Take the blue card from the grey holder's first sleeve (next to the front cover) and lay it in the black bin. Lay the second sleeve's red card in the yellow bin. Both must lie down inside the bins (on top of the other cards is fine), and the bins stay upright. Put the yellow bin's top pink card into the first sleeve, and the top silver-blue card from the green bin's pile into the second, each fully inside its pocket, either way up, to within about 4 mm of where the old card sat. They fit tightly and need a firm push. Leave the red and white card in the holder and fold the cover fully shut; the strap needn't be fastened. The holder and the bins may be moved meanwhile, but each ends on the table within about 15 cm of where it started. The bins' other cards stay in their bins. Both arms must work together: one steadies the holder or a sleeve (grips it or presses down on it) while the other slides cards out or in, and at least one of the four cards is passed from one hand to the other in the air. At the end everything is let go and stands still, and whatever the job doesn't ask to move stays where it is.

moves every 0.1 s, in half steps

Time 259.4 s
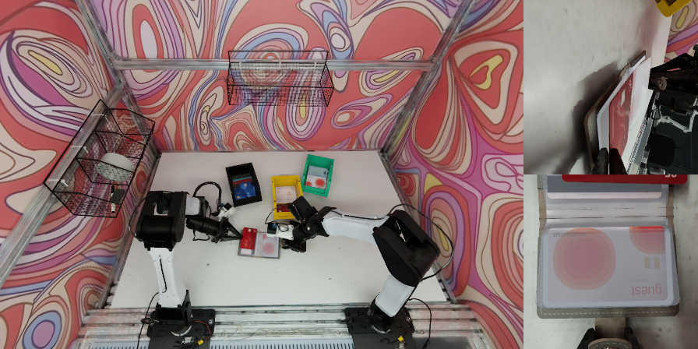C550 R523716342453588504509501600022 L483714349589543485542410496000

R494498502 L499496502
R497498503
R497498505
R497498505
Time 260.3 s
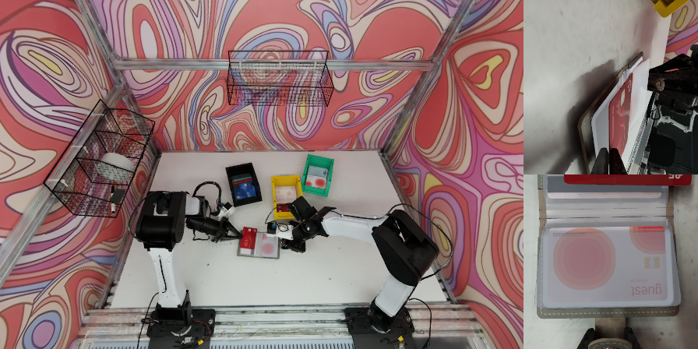C550 R522716342452588503509501600022 L483713349589542486542410496000

R499492502502500499526 L503442512
R501490504502502499518 L503426518
R501490504 L518422528500496508500
R501490504 L532432529496492516500
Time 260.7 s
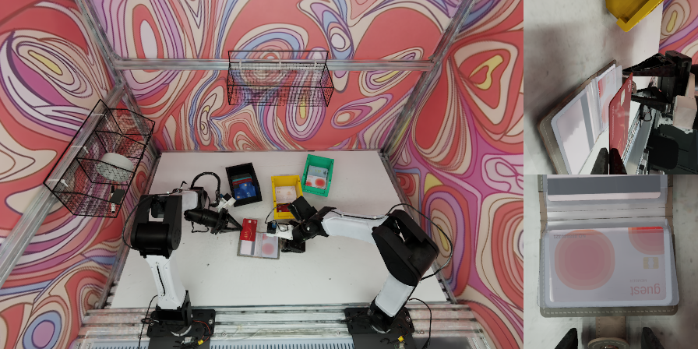C550 R522716342452588503510502599046 L484702353589543488543410492000

R501490504 L543438530491488523500
R501490504 L548448541493482529500
R501490504 L547456554495478534500
R501490504 L549464562496474538500
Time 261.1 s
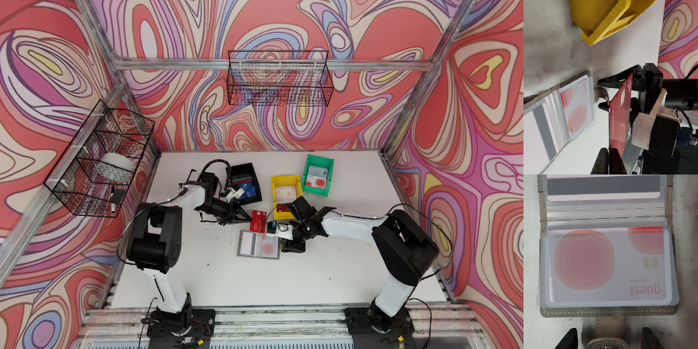C550 R522716342452588503511502599046 L493691356585552490552415495000

R501490504 L533480554496476532500
R513470501 L534480559497476528500
R516446498503496503500 L550470565502478522500
R524428498503494503500 L565458576506480523500
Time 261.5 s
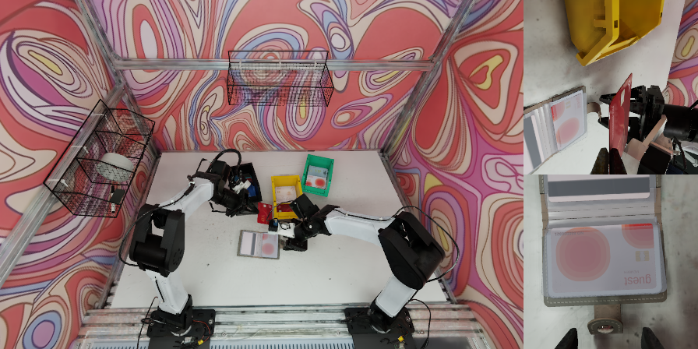C550 R524711342452588505511500599046 L501685361578563495563422500000

R523448494 L548480564504480522500
R541460498497498495500 L540510566497480519500
R552468501496500491500 L542530568493480520500
R564460506497502488500 L554528581494482518500
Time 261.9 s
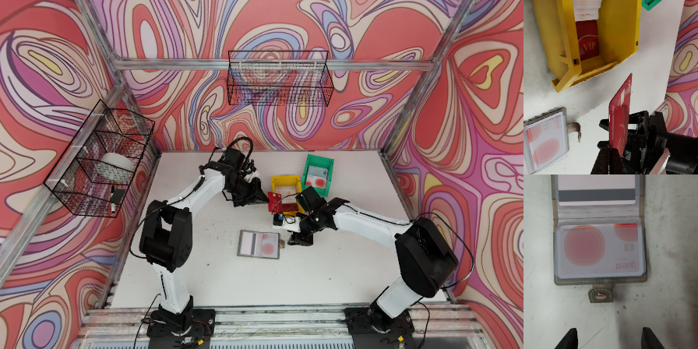C550 R528703344452588506511499599046 L509682369574567499567426502000

R549466506499502490500 L544520565498486515500
R556476516502504485492 L547520562499488513500
R568488530503506479492 L548524566499488511500
R584492544506510474495 L559528578500490508500
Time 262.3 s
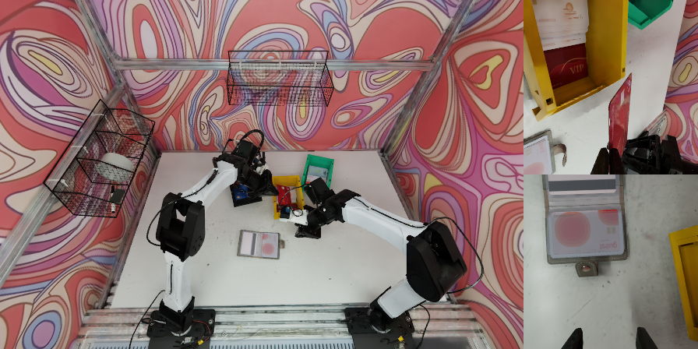C550 R535697348456589510514496599039 L518681377573569500569427503000

R569496536505508478500 L547532560498490509500
R571500533504506476494 L530550544498490509500
R575500534503506472494 L517562535498490509500
R585494548505510470500 L516572539502490508500
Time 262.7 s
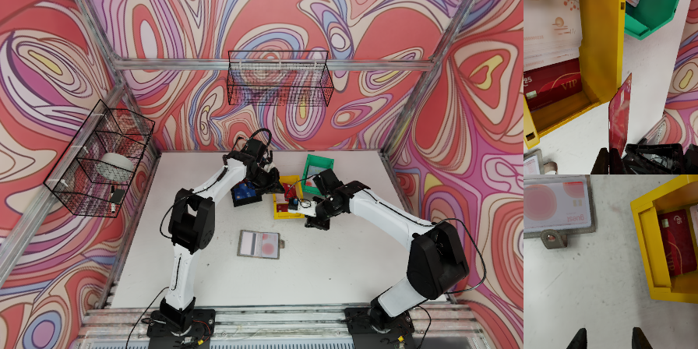C550 R544693355463592517518490598033 L523685381572570499570428505000

R567502536504508474500 L514564540503492505500
R571508533501506473494 L511566534504492507500
R577510534499508471494 L507570527504492509500
R587502548500510469500 L504578524503492512500
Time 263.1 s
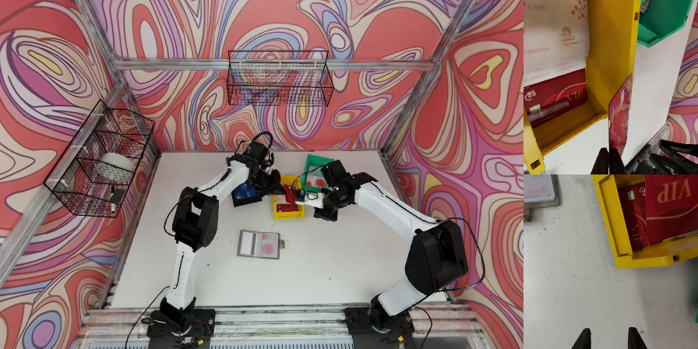C550 R551690361471593521521484597027 L524689383571570499570429505000

R569506536500508475500 L504574522503494512500
R569510534499506473493 L502574522502494514500
R572512537499508471493 L502574522503494518500
R582506553501510471500 L500578523503494520500
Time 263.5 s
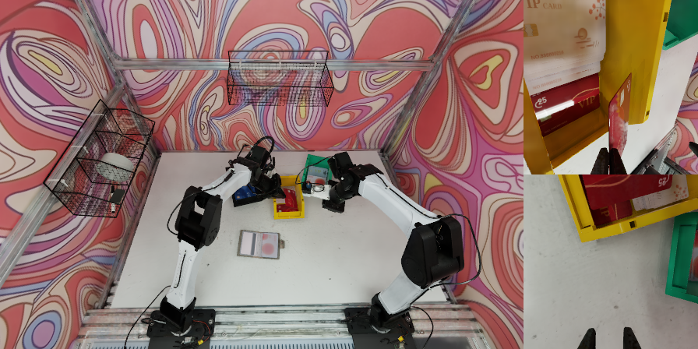C550 R561687370482595527524478594021 L525696383568573498573432506000

R570512569499510471492 L501566520505494517500
R555522575495508474492 L502550522505494513500
R537530565492506477500 L500536523506494509500
R525540557489504482494 L500530523506494507500
